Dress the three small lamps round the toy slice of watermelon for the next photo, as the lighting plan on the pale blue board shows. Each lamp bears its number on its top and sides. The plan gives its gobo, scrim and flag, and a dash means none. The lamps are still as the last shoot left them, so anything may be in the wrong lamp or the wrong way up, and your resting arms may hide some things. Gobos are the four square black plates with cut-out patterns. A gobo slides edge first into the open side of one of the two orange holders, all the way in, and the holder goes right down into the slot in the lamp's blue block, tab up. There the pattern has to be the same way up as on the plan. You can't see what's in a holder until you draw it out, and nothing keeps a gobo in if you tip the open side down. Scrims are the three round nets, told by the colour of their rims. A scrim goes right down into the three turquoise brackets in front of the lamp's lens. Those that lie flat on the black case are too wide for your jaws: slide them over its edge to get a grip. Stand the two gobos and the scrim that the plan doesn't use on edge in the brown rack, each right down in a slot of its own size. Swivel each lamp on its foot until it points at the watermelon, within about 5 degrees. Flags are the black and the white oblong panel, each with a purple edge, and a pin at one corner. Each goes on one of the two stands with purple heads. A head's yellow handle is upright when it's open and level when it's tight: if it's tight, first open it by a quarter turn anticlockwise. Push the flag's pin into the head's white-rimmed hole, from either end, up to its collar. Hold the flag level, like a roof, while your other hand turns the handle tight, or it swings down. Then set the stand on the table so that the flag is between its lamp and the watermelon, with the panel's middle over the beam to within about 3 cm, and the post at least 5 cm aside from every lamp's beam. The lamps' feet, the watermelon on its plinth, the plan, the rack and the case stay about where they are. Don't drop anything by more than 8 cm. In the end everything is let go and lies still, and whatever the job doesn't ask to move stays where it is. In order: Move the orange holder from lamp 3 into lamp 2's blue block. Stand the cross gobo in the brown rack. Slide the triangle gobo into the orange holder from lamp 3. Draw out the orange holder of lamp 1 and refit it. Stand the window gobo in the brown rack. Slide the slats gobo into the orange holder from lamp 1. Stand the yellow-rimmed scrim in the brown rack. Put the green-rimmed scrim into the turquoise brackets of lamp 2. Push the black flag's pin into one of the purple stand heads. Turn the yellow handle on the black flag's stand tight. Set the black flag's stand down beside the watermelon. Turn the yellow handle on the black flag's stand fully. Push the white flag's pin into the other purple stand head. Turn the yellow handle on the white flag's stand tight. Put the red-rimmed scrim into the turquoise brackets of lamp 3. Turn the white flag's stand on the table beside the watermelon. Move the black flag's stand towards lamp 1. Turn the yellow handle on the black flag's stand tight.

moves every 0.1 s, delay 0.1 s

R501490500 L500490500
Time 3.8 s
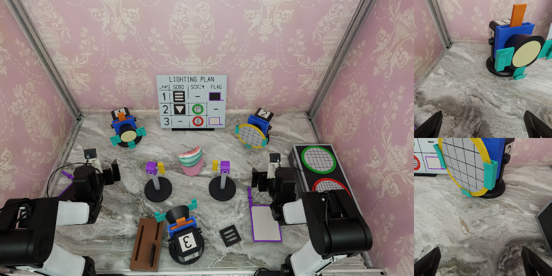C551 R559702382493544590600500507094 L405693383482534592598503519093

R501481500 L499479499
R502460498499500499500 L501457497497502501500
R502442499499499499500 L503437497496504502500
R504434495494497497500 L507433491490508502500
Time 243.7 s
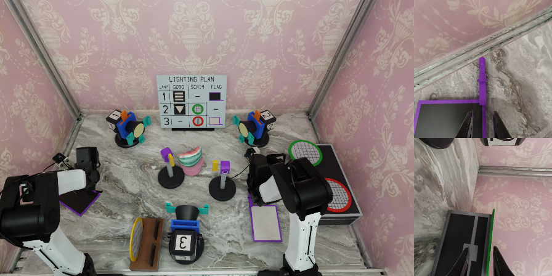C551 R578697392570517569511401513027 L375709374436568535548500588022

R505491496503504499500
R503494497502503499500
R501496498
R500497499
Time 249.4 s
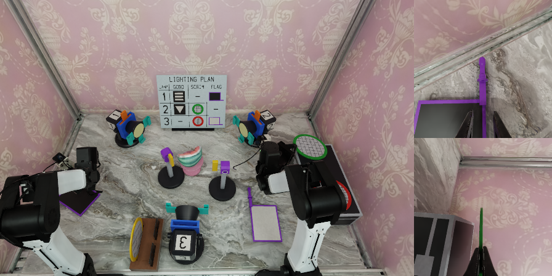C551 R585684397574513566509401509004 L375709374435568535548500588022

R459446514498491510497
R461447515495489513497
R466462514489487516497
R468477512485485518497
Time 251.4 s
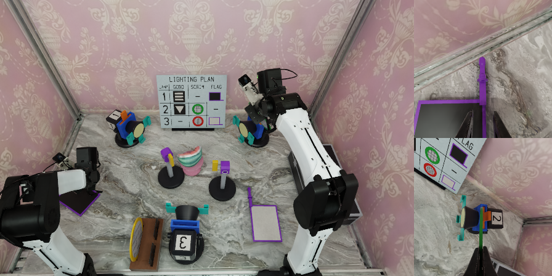C551 R544648411496571570582462543004 L375709374435568535548500588022

R475519517490495529497
R479521518492495527497
R483519518494495523497
R487515517497496518497
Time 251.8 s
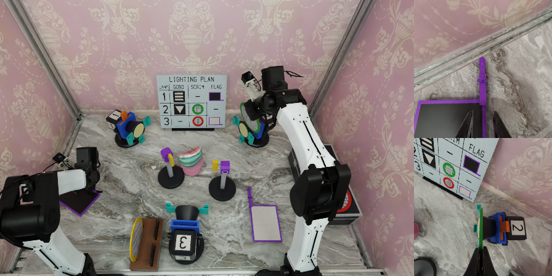C551 R541653415478574564587485547004 L375709374435568535548500588022

R489512514498496513497
R491512511499496510497
R493514509498496508497
R495518508497497507497
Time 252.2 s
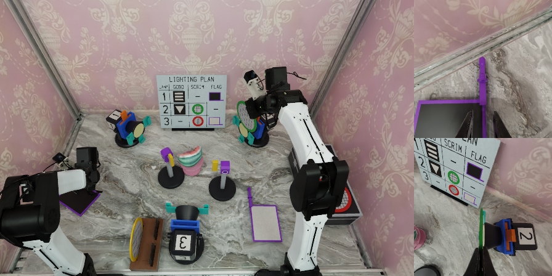C551 R540655419470571564588494548004 L375709374435568535548500588022

R496520507496497506497
R496522506496497506497
R495522506496497505497
R494519505496497505497
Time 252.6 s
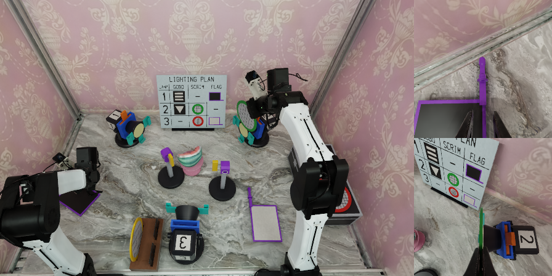C551 R541656420468570564588496548004 L375709374435568535548500588022

R494516504496497504497
R494514502496497504497
R494513502496498504497
R494513502496498504497
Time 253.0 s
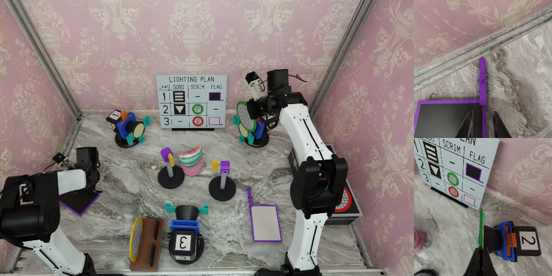C551 R541657421467570564587496549004 L375709374435568535548500588022

R494513502496498504497
R495512502497498503497
R497506501498499502497
hold
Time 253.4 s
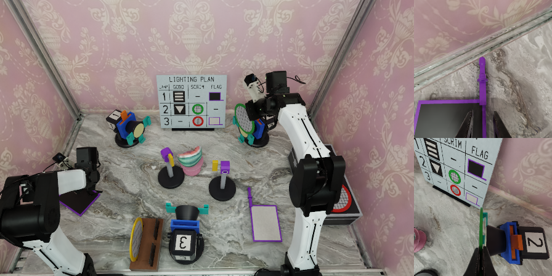C551 R540661421465571561587500550004 L375709374435568535548500588022

R499498499
hold
hold
hold
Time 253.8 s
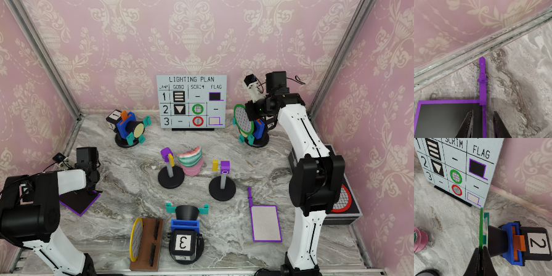C551 R539661421464571561587501550004 L375709374435568535548500588022

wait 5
R502500501
R503502503500502500497
R505503504500503500497
R506505506500504500497
R506505505500503500497
R504506504
R503507503
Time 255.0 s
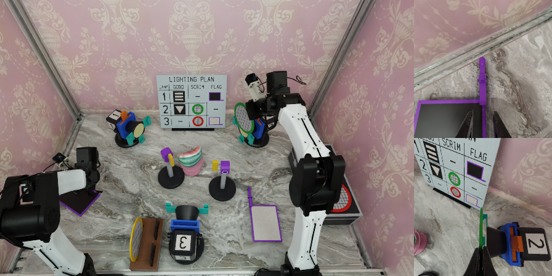C551 R540661422464570562587501548004 L375709374435568535548500588022

R503508502
R503508501
R503508501
R502507501
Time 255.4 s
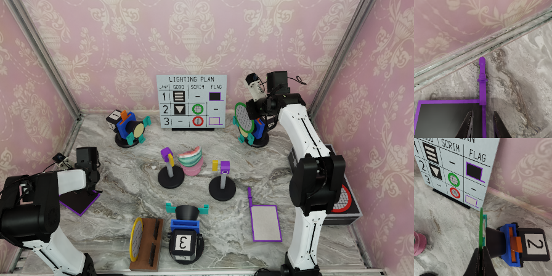C551 R540661422465570562588501548004 L375709374435568535548500588022

R502506501
R501505501
R501504501
R500502500
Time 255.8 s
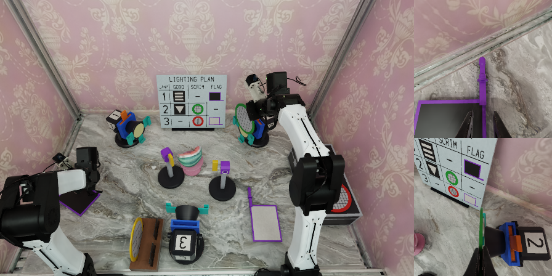C551 R541662423466570562588501547004 L375709374435568535548500588022

hold
hold
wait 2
R500503500
R500506500
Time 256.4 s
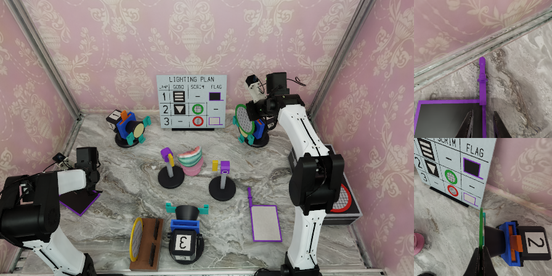C551 R541663423466571562588501547004 L375709374435568535548500588022

R499505500
R499503500
R499503500
R499504500
